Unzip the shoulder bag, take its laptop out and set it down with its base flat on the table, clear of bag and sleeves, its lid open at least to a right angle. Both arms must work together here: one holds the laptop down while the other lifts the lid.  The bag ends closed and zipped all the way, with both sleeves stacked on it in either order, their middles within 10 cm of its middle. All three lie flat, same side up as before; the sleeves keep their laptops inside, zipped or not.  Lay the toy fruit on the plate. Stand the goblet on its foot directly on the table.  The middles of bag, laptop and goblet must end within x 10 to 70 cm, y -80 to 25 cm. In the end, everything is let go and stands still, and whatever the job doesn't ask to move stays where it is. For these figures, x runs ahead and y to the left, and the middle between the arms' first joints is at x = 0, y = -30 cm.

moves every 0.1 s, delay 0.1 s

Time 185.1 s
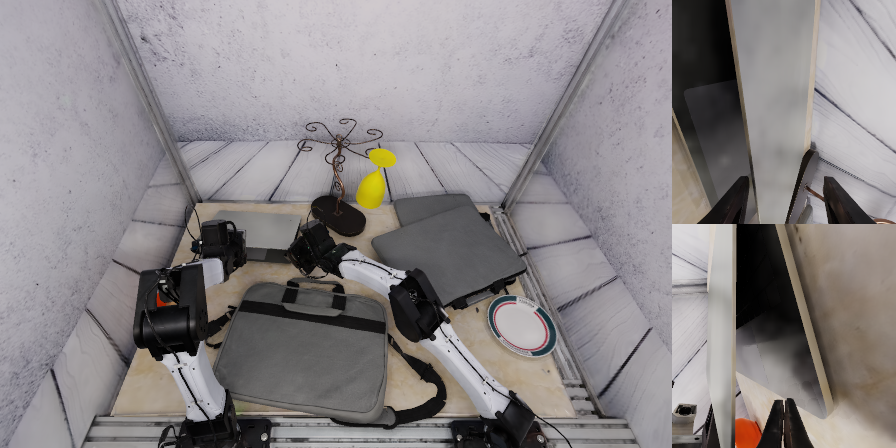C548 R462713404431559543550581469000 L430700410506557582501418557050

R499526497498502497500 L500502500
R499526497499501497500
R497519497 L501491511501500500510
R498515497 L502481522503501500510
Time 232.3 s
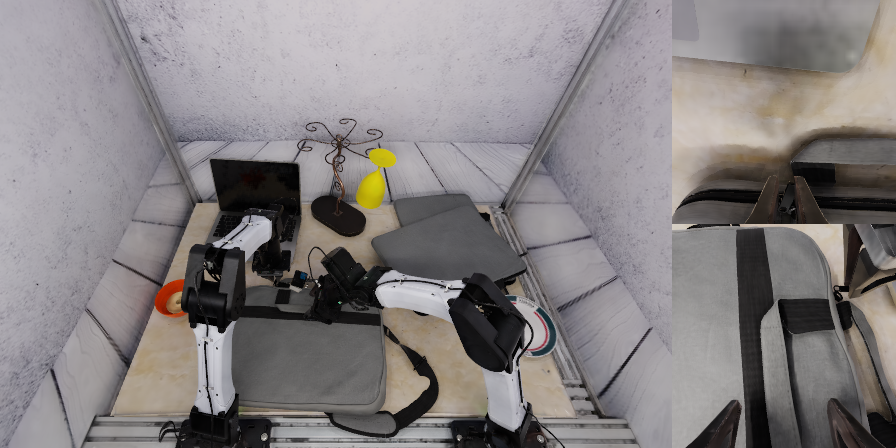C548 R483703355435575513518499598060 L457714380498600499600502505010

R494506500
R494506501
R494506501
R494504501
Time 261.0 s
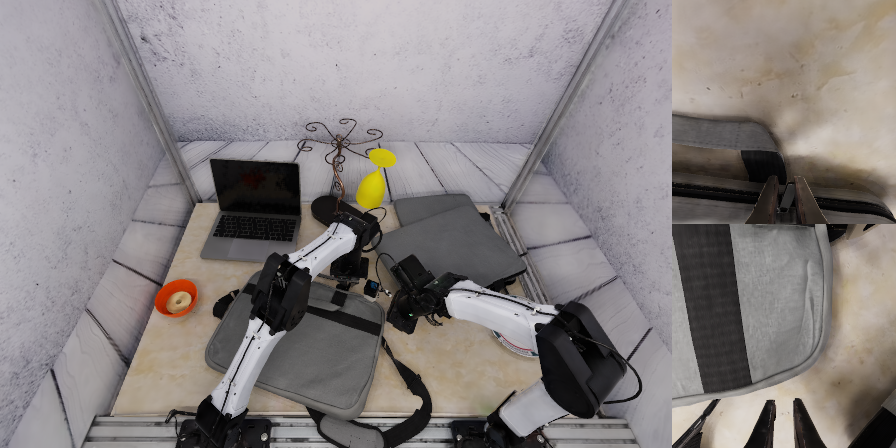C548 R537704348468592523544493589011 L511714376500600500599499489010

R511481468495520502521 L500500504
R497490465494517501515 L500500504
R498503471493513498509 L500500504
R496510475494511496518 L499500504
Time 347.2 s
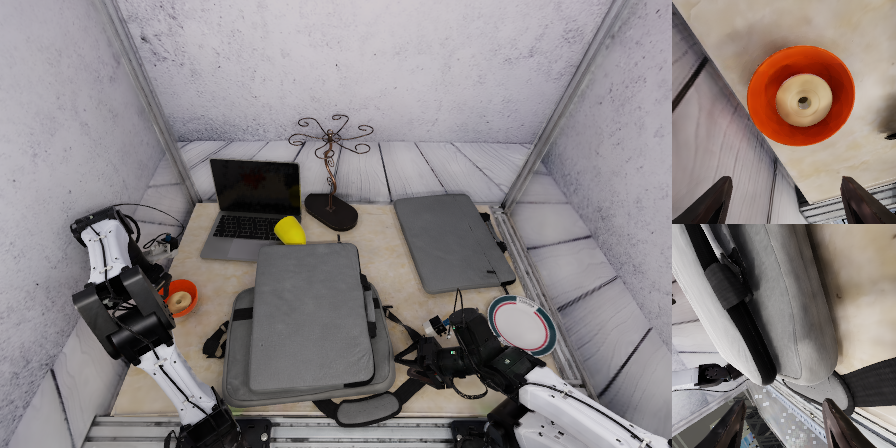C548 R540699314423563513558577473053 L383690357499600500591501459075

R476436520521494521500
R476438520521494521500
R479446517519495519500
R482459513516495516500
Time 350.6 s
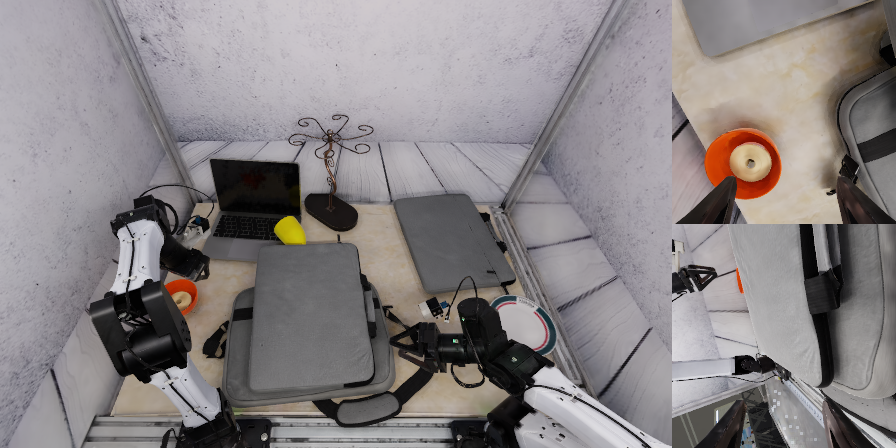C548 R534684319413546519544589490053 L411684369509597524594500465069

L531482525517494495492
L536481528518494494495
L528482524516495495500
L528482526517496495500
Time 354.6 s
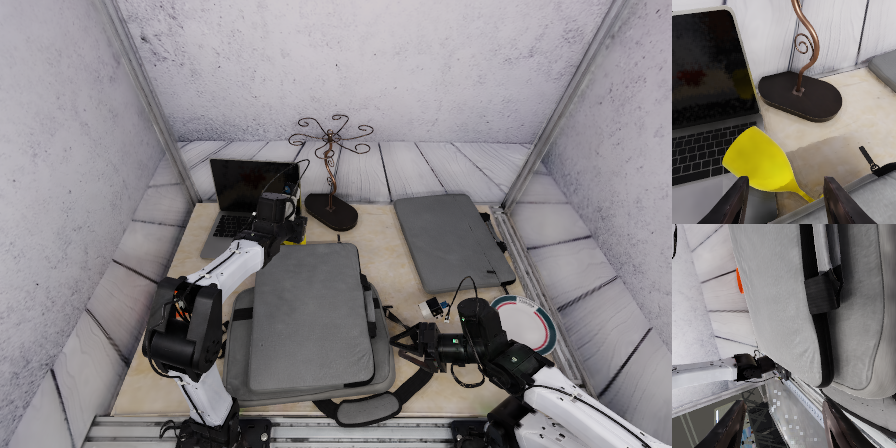C548 R534684319413546519544589490053 L473676408524554581596499472050

L500502499
L500503498
L500503498
L500502499
hold
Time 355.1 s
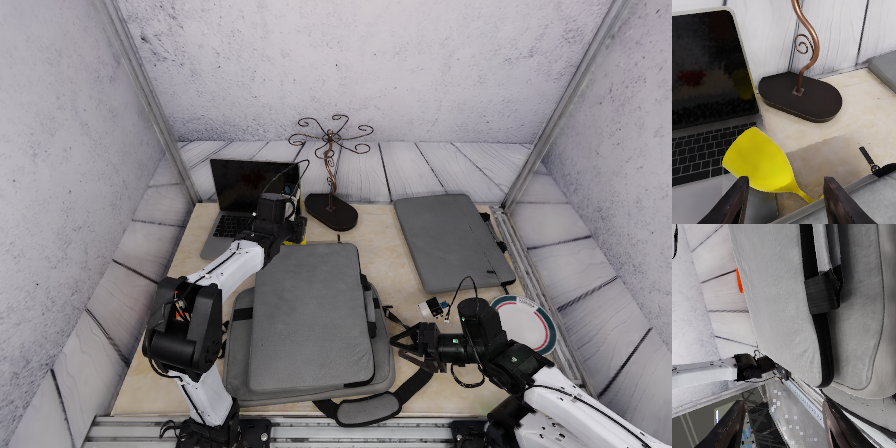C548 R534684319413546519544589490053 L473677408524554581596499472050

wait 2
L510503511503501499508
L519506522507502498508
L525507530510502497505
L529501536514503495510
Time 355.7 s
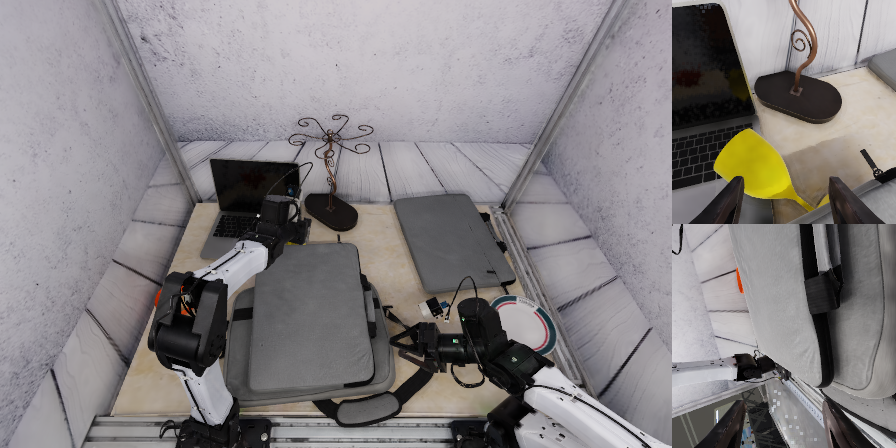C548 R534684319413546519544589490053 L477683411525554580596499471058

L529490540518502494510
L527481541520502493505
L527479543519501494500
L526480544517501494500
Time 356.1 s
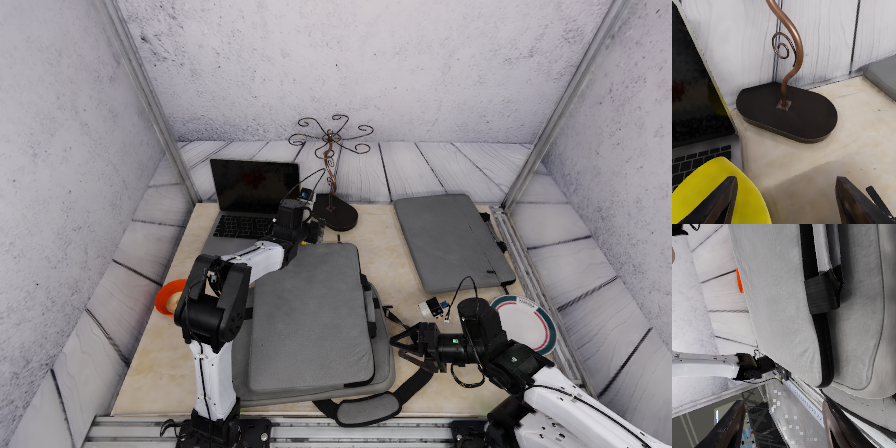C548 R534684319413546519544589490053 L486688421530544585595498468067

L520480537515500495500
L517483535512500496500
L514486532510500497500
L514486532509500497500
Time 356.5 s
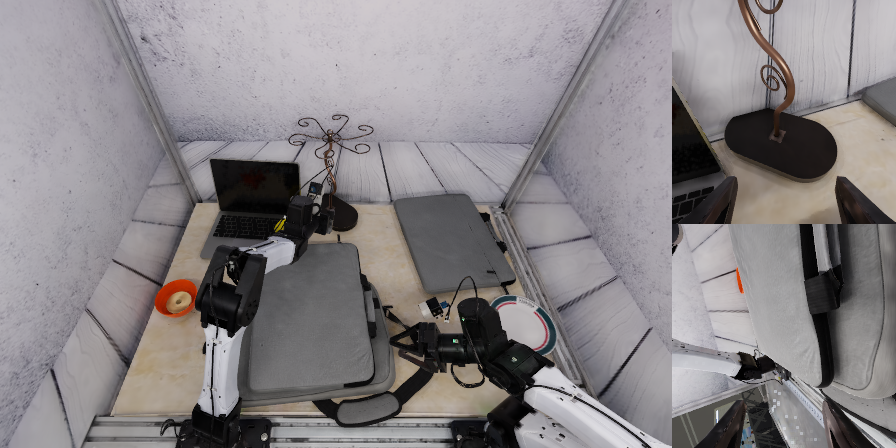C548 R534684319413546519544589490053 L492687431531535588594498467067

L510488522507500498500
L509490517506500498500
L508490516505500498500
L508490517506500498500
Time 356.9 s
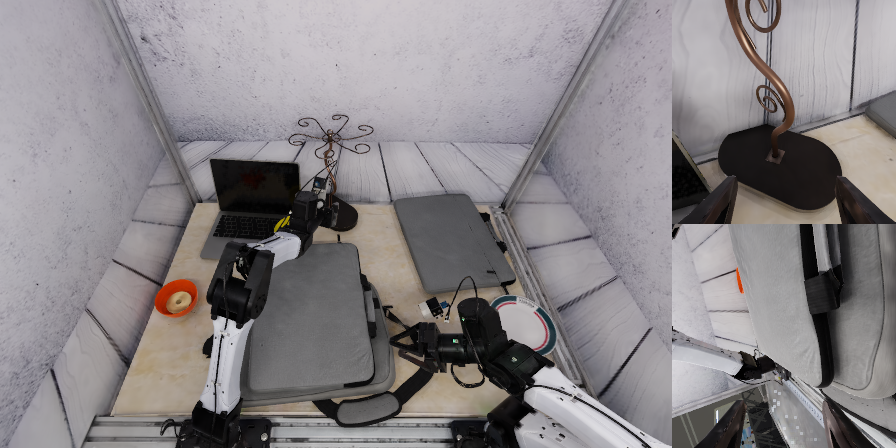C548 R534684319413546519544589490053 L495687438532530590594499467067

L507491515505499498500
L506492513504499498500
L506492513504500499500
L506491513504500499500
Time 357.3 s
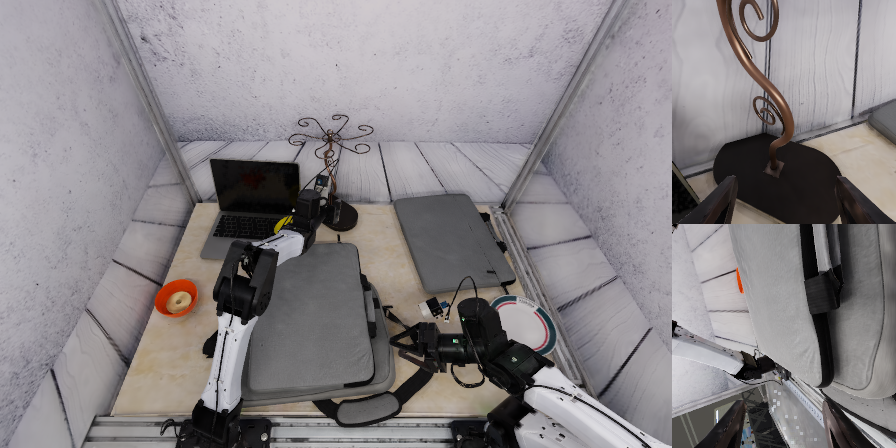C548 R534684319413546519544589490053 L497687442532528591594498467067

L506492512504500499500
L505494509503500499500
L503495506
L502494504
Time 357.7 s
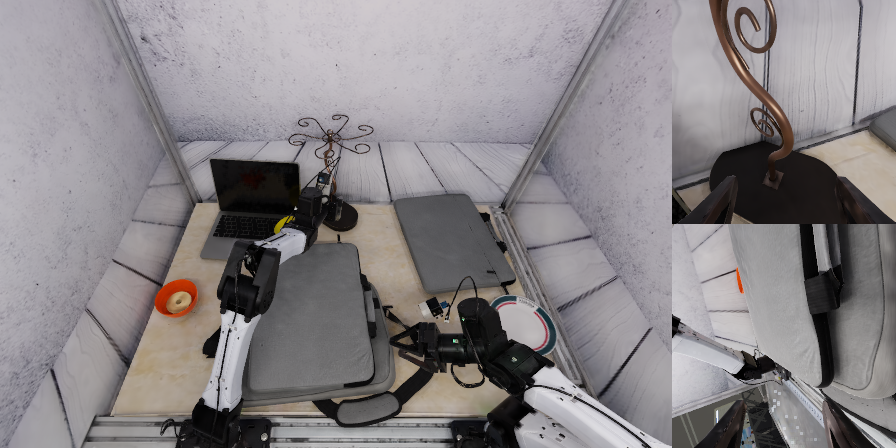C548 R534684319413546519544589490053 L498687444532526591594498467067

L502493504
L502493504
L502493504
L502494503
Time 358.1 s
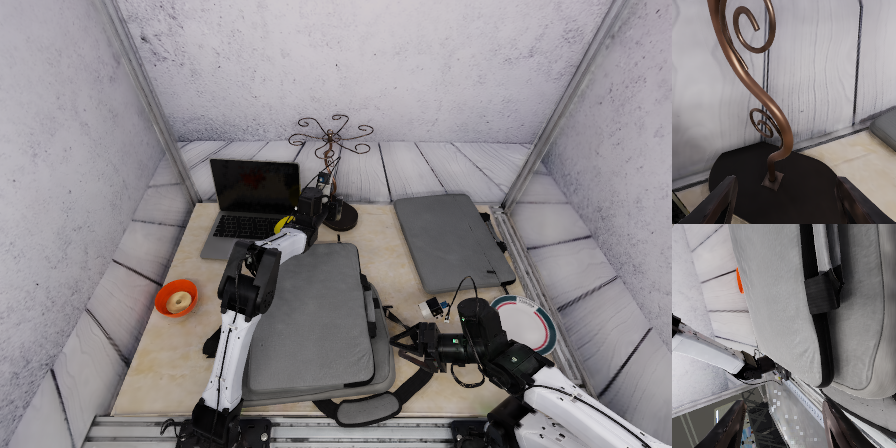C548 R534684319413546519544589490053 L498686445532526591594498467067

L501496502
hold
hold
hold
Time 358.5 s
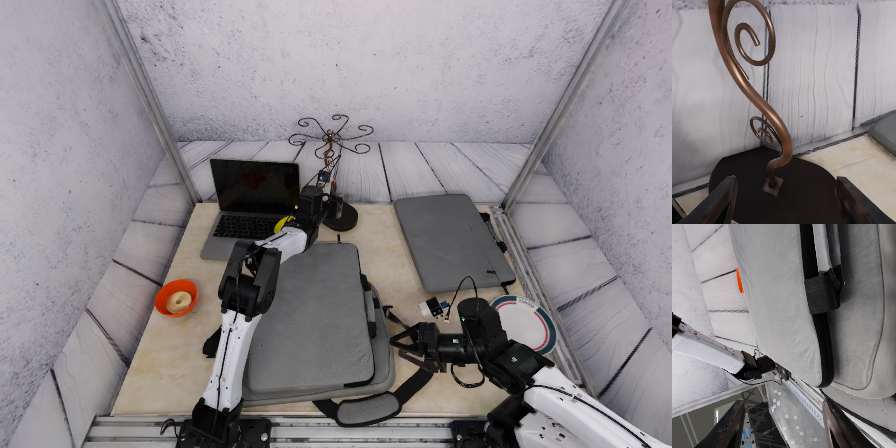C548 R534684319413546519544589490053 L498685445532525591594498467067

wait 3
L502501507
L505503515
L506506519
L505512516
L503515512496500502500
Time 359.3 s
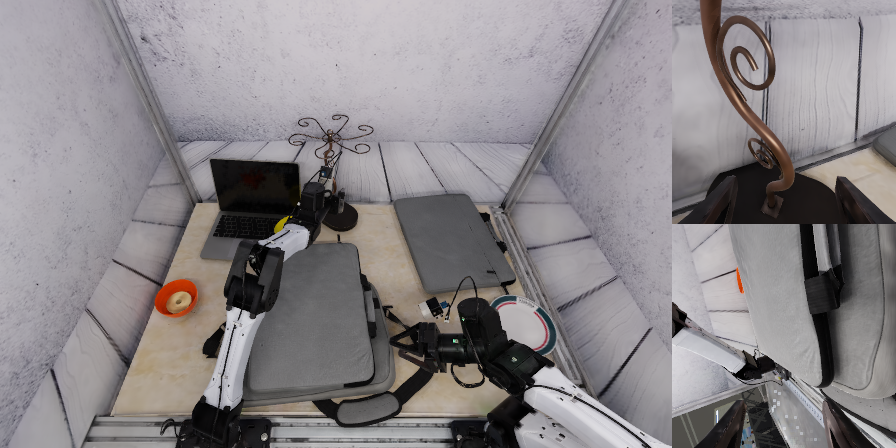C548 R534684319413546519544589490053 L500684451533520592594498467067

L501514506496500502500
L501512505496500502492
L500511505496500501492
L501509507497500501500
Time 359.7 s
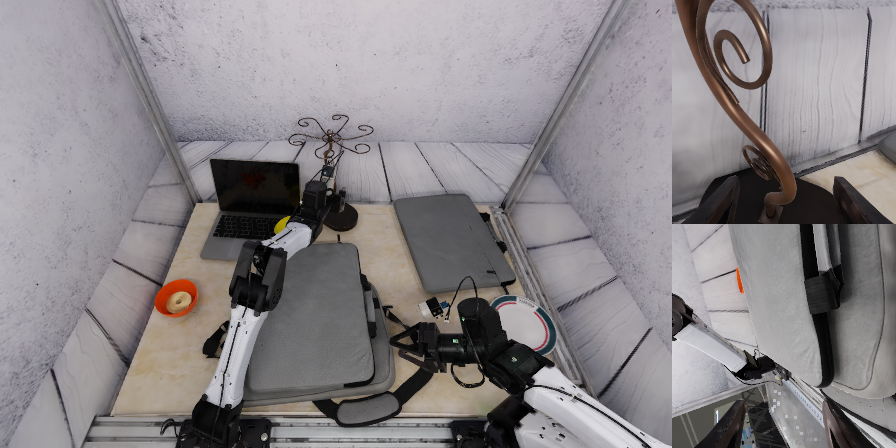C548 R534684319413546519544589490053 L501686454532521592594498467062

L501511506496500501500
L501513506496500502500
L500513504496500502500
L499512502496500502460
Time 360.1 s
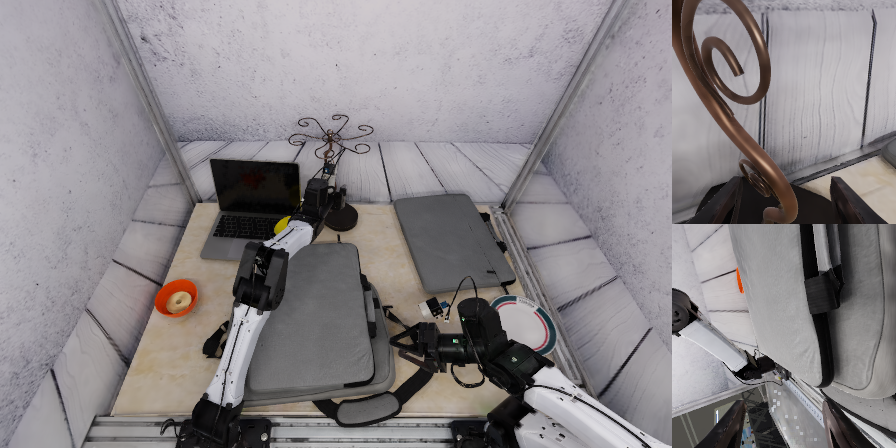C548 R534684319413546519544589490053 L502686456532521592594498467060

L499511500496500502460
L499508499496500501460
L498508499497500501479
L498508499497500502489
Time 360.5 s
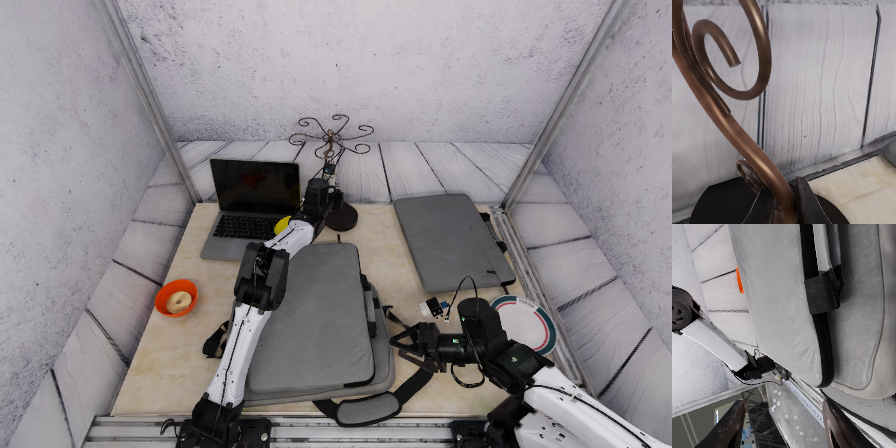C548 R534684319413546519544589490053 L502687457532522592595496468012

L499508499498501504489
L498507499498501504489
L499507499498501504490
L500507499498501504490
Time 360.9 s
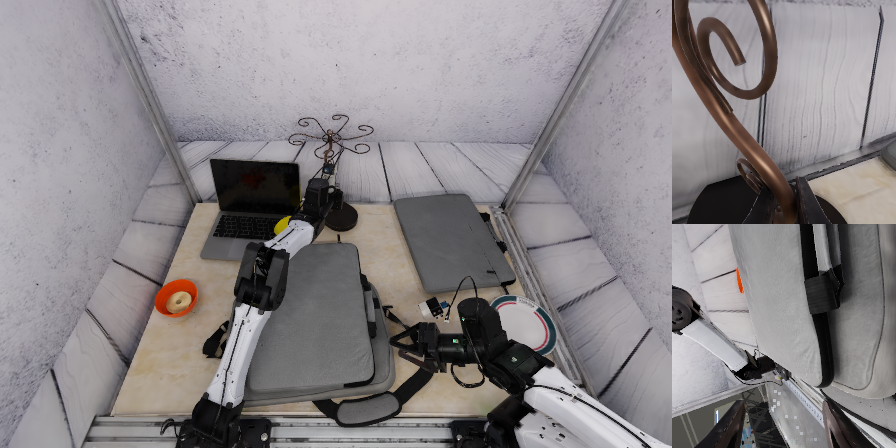C548 R534684319413546519544589490053 L502687457532522592595495468012

L500507498498501504490
L500507498499501504490
L500507499499501503490
L500507499499501503490
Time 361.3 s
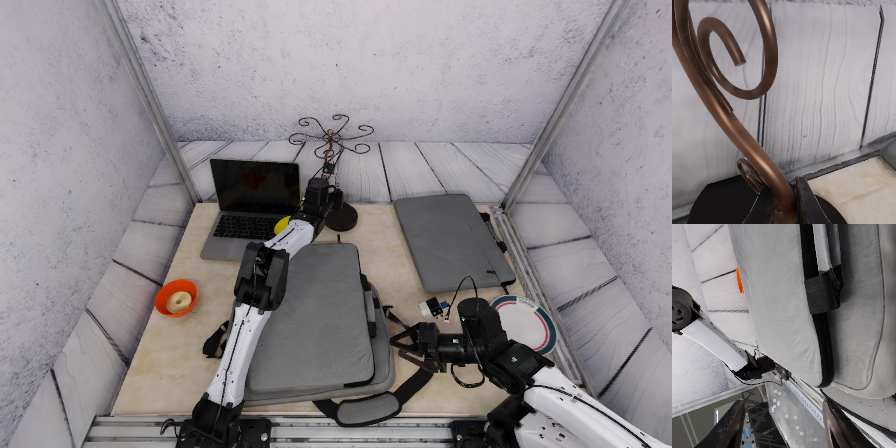C548 R534684319413546519544589490053 L502687457532522592595496468011

L500507499499501503490
L500507499499501503490
L500507499499501503490
L500506499499501503490
L500506499499501503490
L500506499499501503490
L500506499499501503490
L500506499499501503490
L500506499499501503490
L501502498499501503490
L501498498499501503490
L502497497499501503490
L503495496
L505496493
L506496492
L507497490
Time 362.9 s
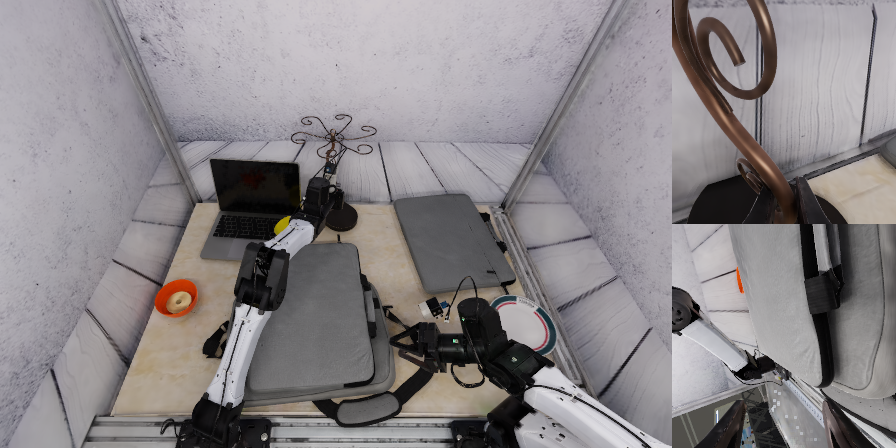C548 R534684319413546519544589490053 L503686456533523592594499467012

L509498488
L509499487497498498490
L510499487496498497490
L510500489496498496490
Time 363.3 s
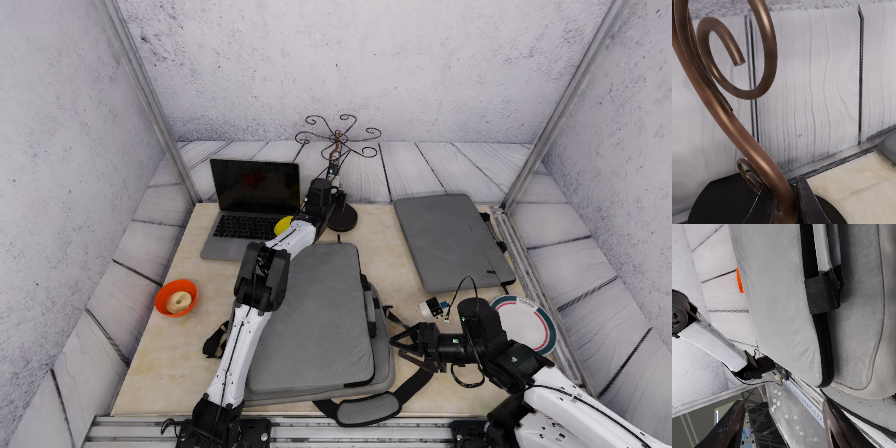C548 R534684319413546519544589490053 L504685454532522592594503467011

L511502489496499495490
L511504488496499494490
L511507489495500494490
L511510490495500494490
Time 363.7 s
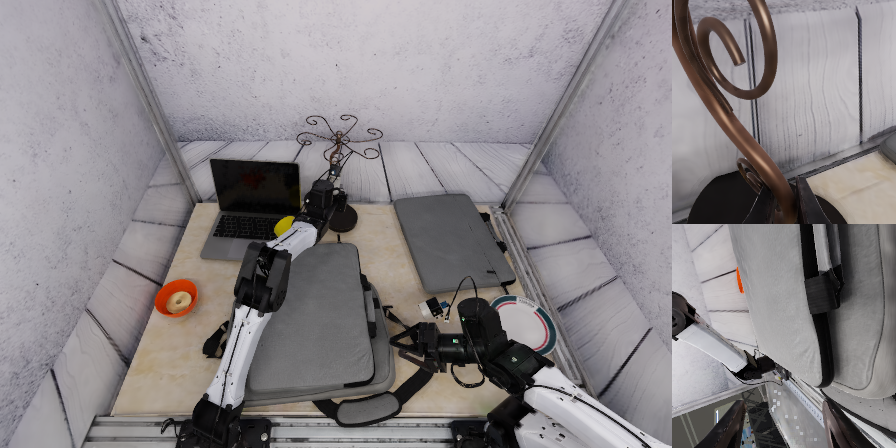C548 R534684319413546519544589490053 L504685454530521593595505468011

L511509491494500494490
L511510491494500494490
L511510491494500494490
L511510491494500494490
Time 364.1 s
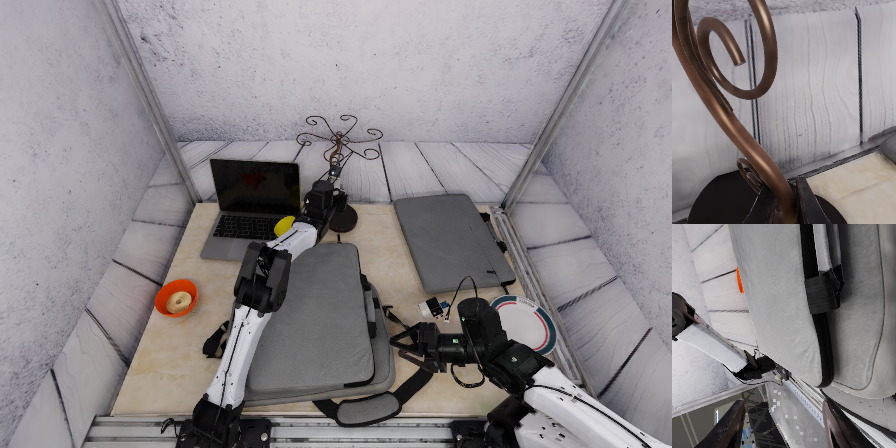C548 R534684319413546519544589490053 L504685453530521593595505468011

L511510491494501494490
L511510491494501494490
L511509492494501494490
L511508493494501494490
L510508494495501495490
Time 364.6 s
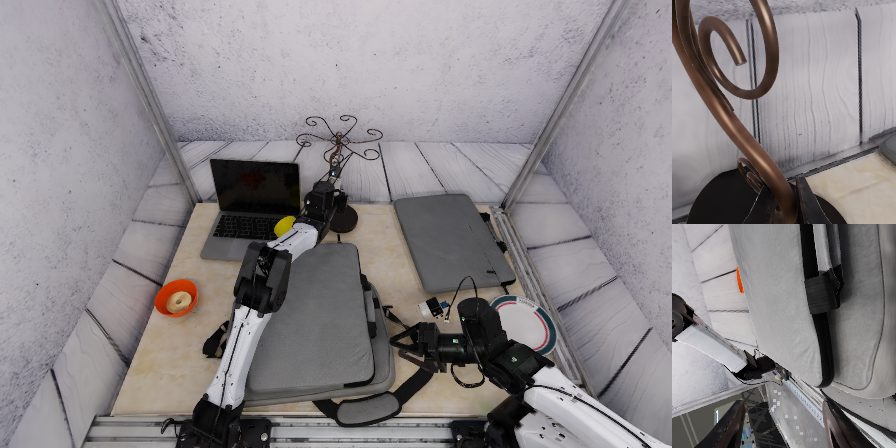C548 R534684319413546519544589490053 L505685453529521593595503469011

L508507495496502496490
L506507497496502497490
L504507498497502497490
L504507498497502498490
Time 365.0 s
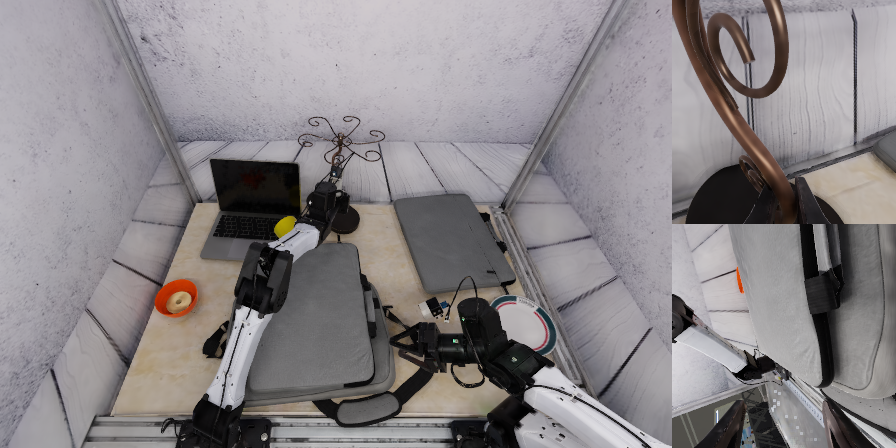C548 R534684319413546519544589490053 L506685452530521593595501470010

L504506498497502499490
L504506498
L503505499
L502505499
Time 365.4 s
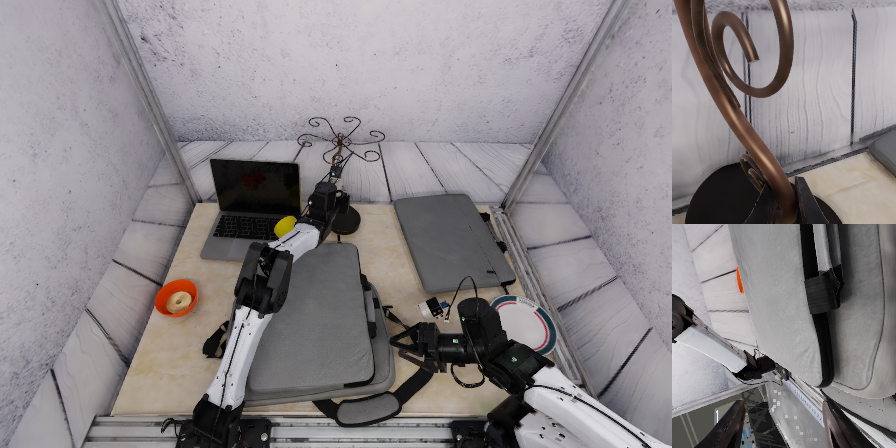C548 R534684319413546519544589490053 L506685452531522593595498469010

L502505499
L502505499
L502505499
L502505499
L502505499
L502505499
L502505499
L502505499
L502505499
L504504499
L506503499
L508502499
L510500499
L510499499
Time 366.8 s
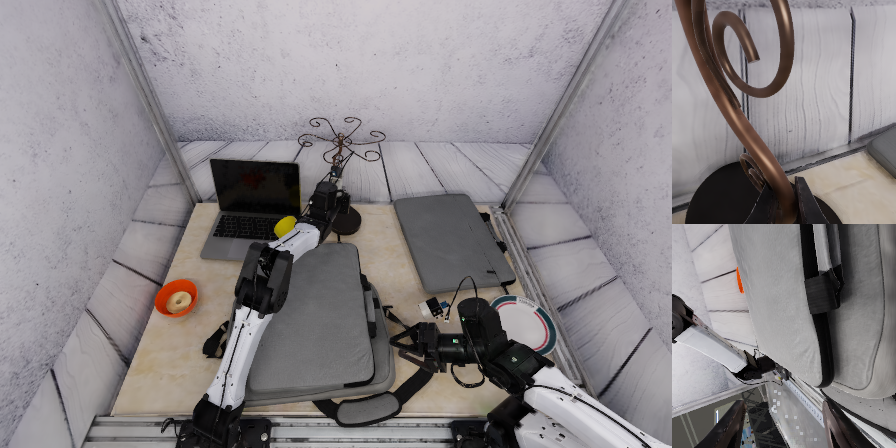C548 R534684319413546519544589490053 L507686451531523592595497469010

L510498500
L508496502
L506495503
L503495505503498500491
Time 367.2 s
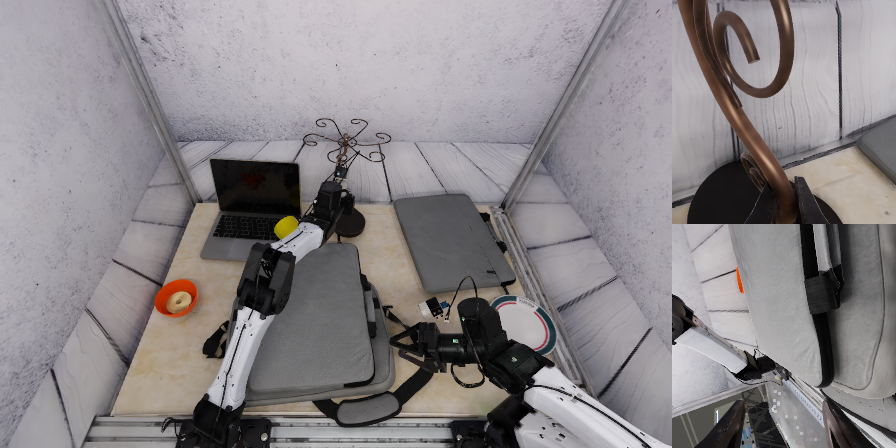C548 R534684319413546519544589490053 L511686450533526591594497467010

L500496506504498500491
L498496507504498500491
L497496507504498500491
L496498507504498500491
L495499508504498500491
L494500507504498500491
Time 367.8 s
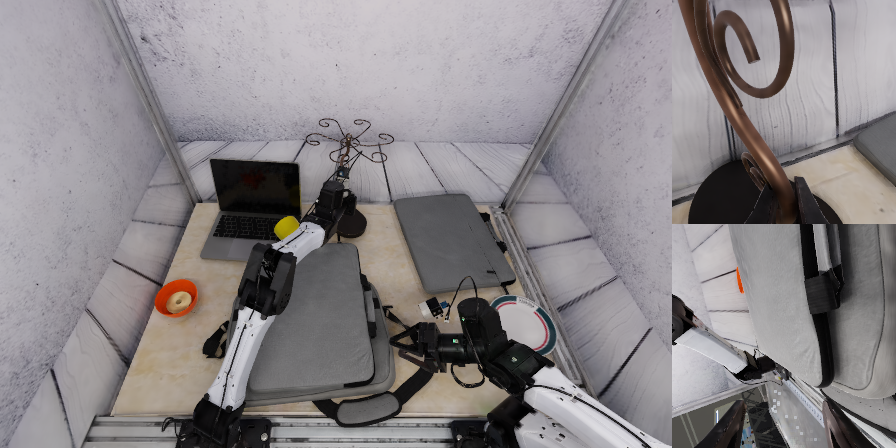C548 R534684319413546519544589490053 L512686449533527590594497466010

L494502507504498500491
L493503508504498500491
L492504508504498500491
L491505508504498500491
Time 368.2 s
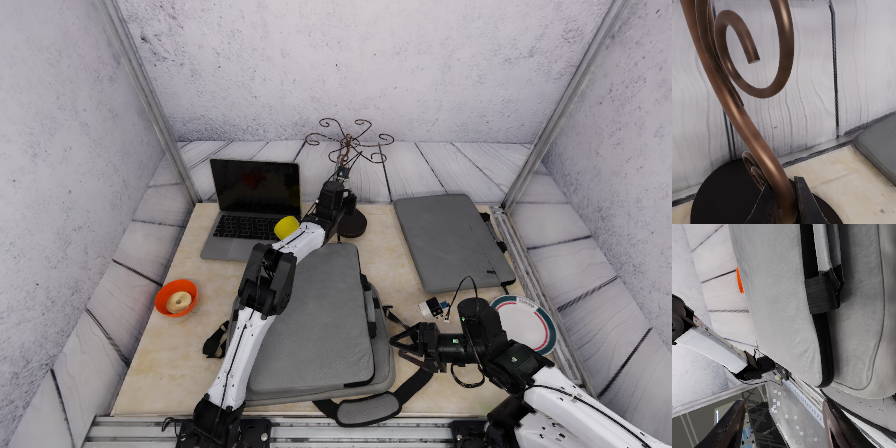C548 R534684319413546519544589490053 L512686449533526591594497466010

L490506508503498500491
L490507507503498500491
L490506507503498500491
L490506507503498500491
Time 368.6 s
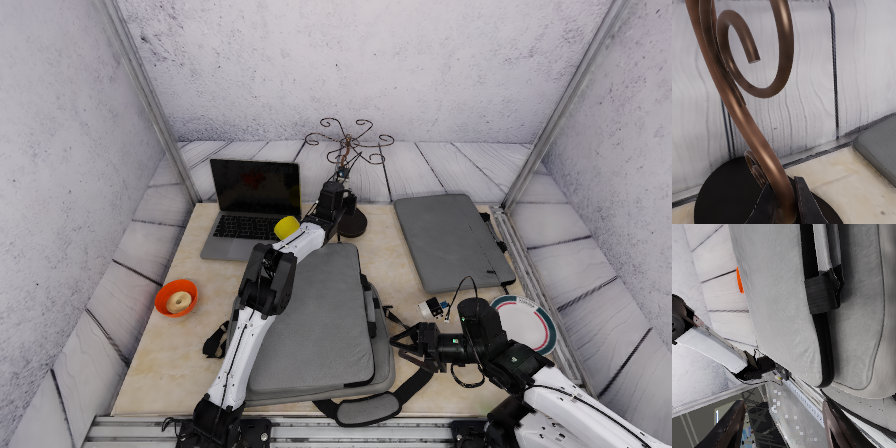C548 R534684319413546519544589490053 L512686450533526591594497466009

L490506507503498500491
L490506507502498500491
L490506506502498501491
L490506505501497501491
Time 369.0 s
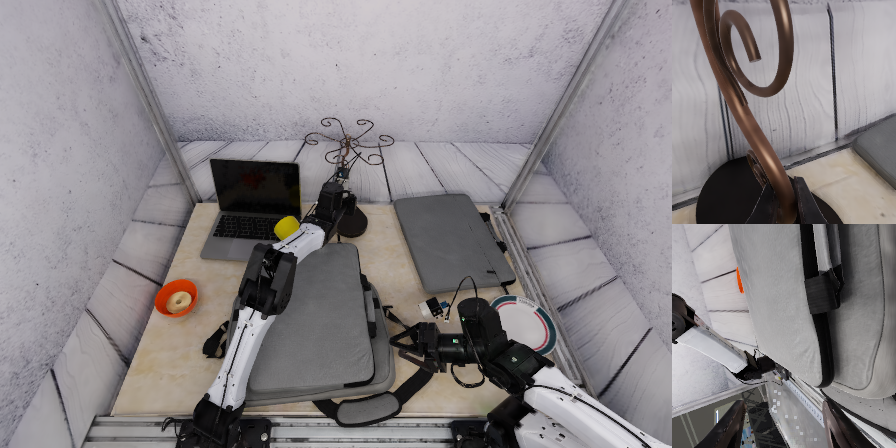C548 R534684319413546519544589490053 L512686450535524591594496465009

L491506505501497502491
L492505504501497502491
L492505504500497502491
L492505503500497502491
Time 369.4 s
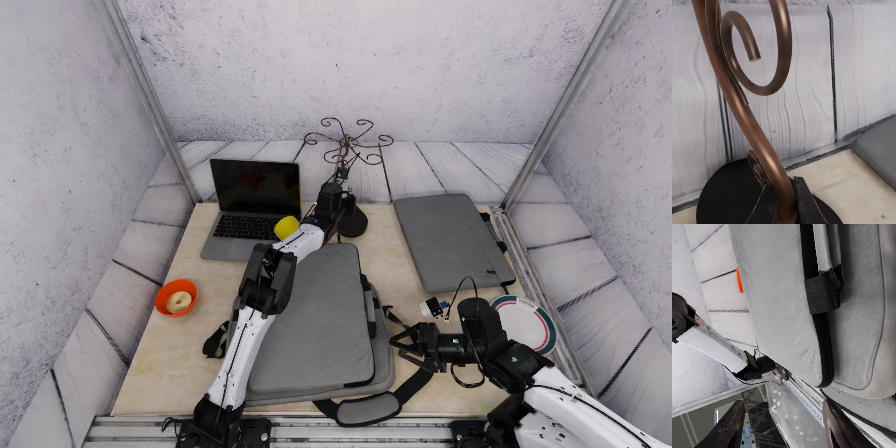C548 R534684319413546519544589490053 L512686450535523591593496465009

L492505503500497503491
L492505503500497503491
L492505503500497503491
L493505502500497503491
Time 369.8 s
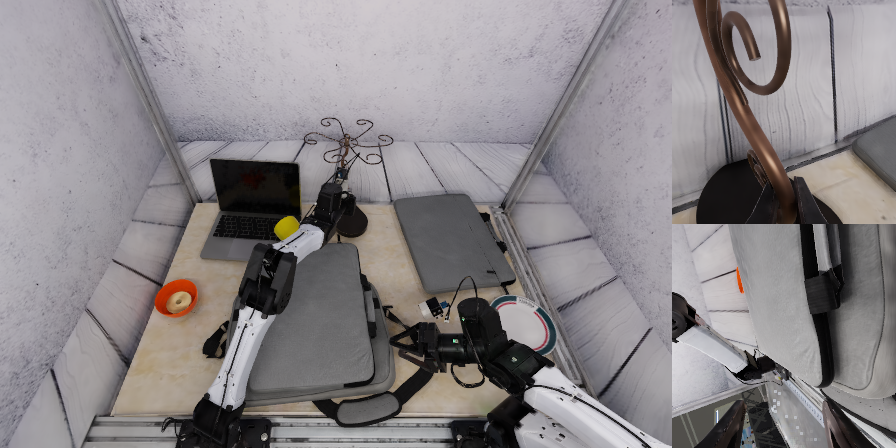C548 R534684319413546519544589490053 L512686450535522591593496465009

L494505502499497503491
L494505502499497503491
L493505502499497503491
L493505502499497503491
L493505502499497503491
L494504502499497503491
L495504502499497503491
L495504501500497502491
L495503502500497502492
L495503502500497502491
L495504502499497503491
L495502501499495503491
L495499501499493502491
L493497502500488502491
L491496502500483502491
L488496503500478502491
L485497503500474501491
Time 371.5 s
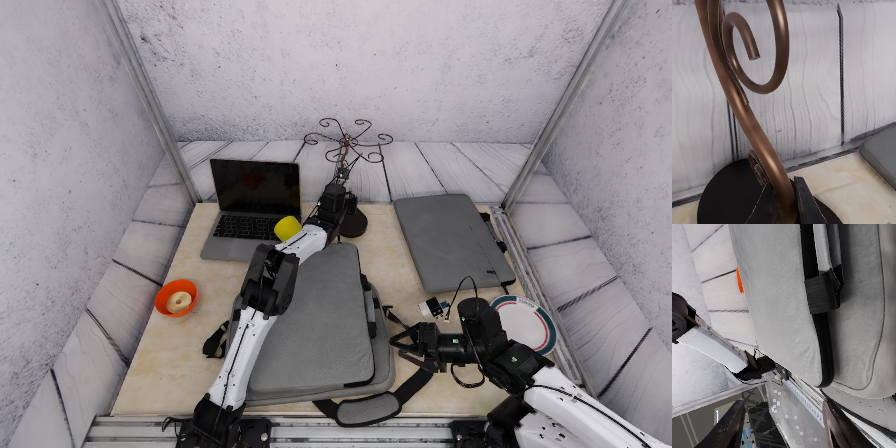C548 R534684319413546519544589490053 L512686450528523593596497472009

L483498503500474501491
L480499503500474500491
L481501502499481500491
L483504502499487499491
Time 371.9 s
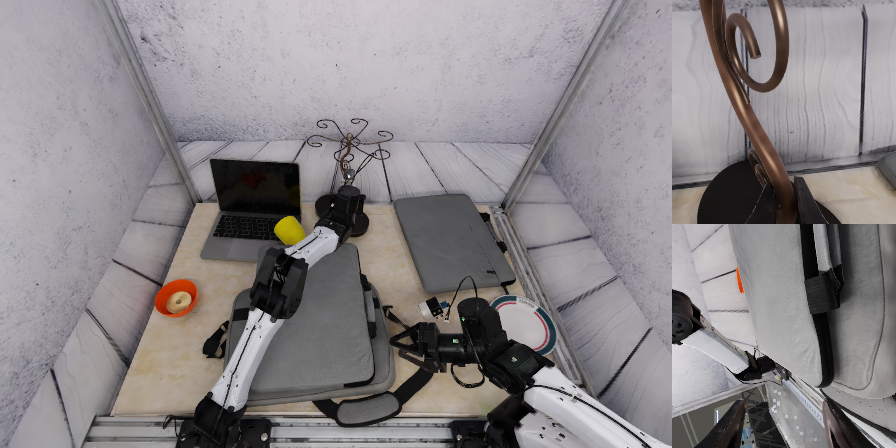C548 R534684319413546519544589490053 L512686450507522597600499493009

L484504502499491499491
L485504503499493500491
L486503503499494500491
L486503502498494501491
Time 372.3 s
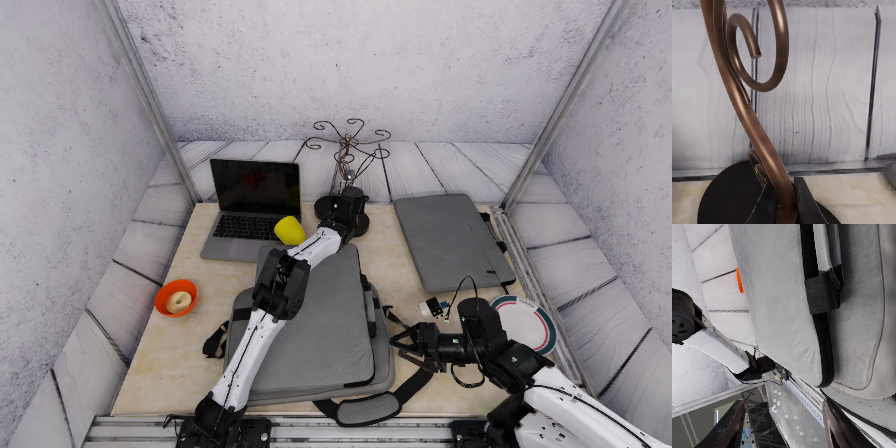C548 R534684319413546519544589490053 L512686450505521598600498496009

L486503502498494501540
L487503502498495501540
L492497503500497498530
L501465504508499490500
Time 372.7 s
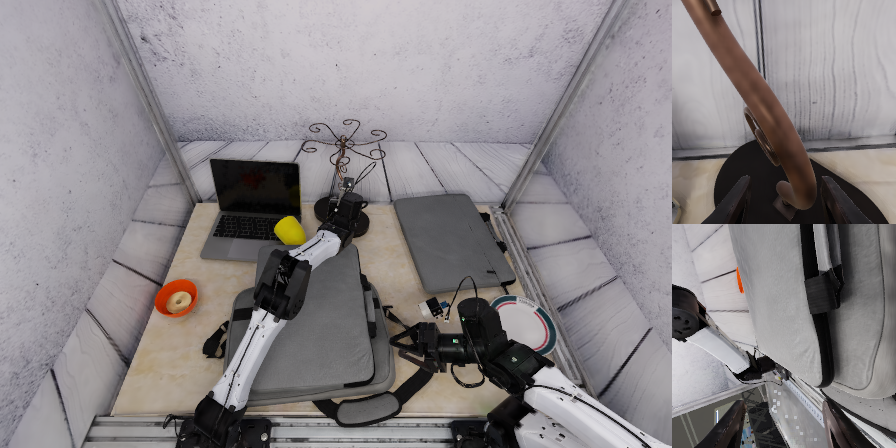C548 R534684319413546519544589490053 L506704449496536593599512500048

L507438507515500486500
L508437508515500485500
L508439507515501487500
L508443506514501489500
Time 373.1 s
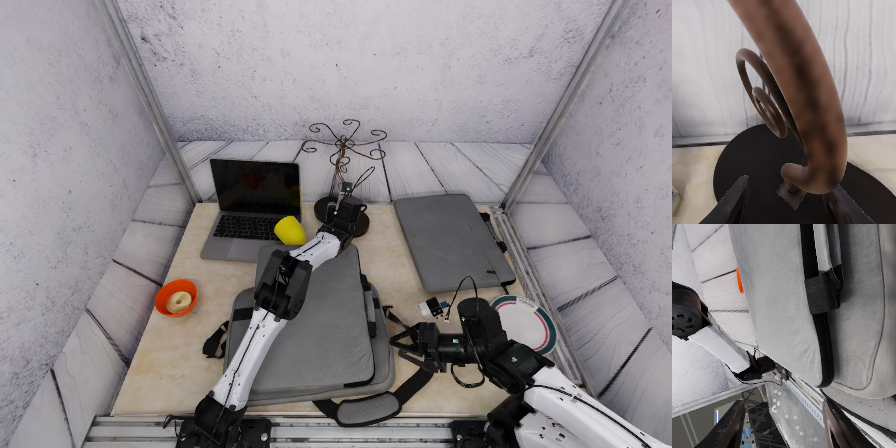C548 R534684319413546519544589490053 L506700449496534594600508502049

L507455505511501491500
L506474503507502495500
L504497501502502498500
L503513499498502501500
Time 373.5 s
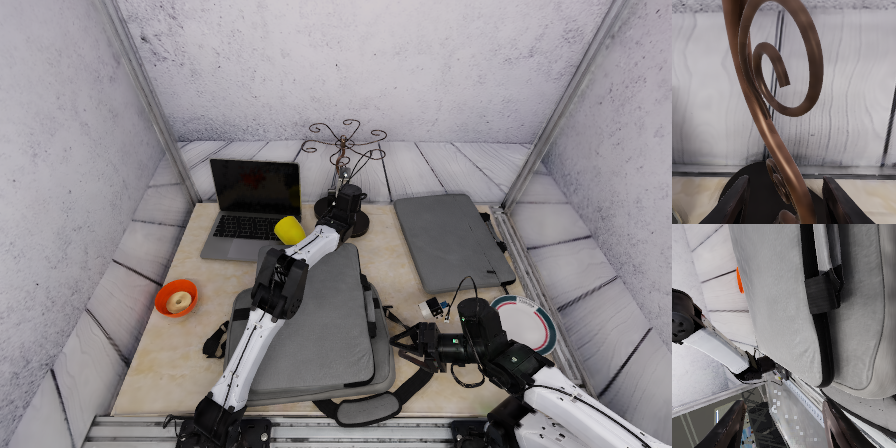C548 R534684319413546519544589490053 L508685451498522598600498502049

L501518499496501502500
L500518499496501503500
L500518499496500503500
L500517499496500503500
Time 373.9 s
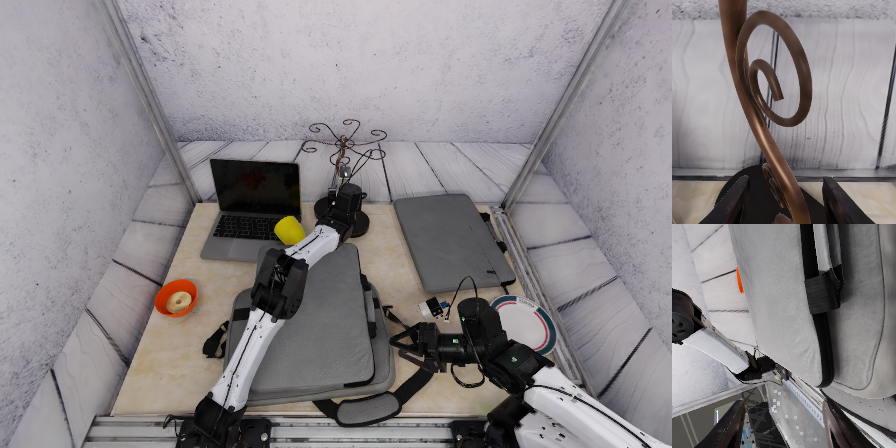C548 R534684319413546519544589490053 L508684451500521598600497501049

L499517499496500503500
L499516499497500502500
L500514499497500502500
L500512500
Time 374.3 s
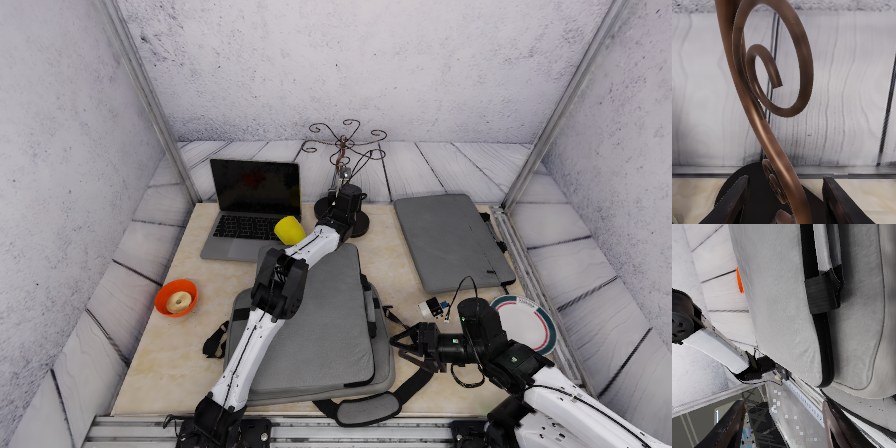C548 R534684319413546519544589490053 L508686451500523597600498501049

L500507500
L500506501
L500503501
hold
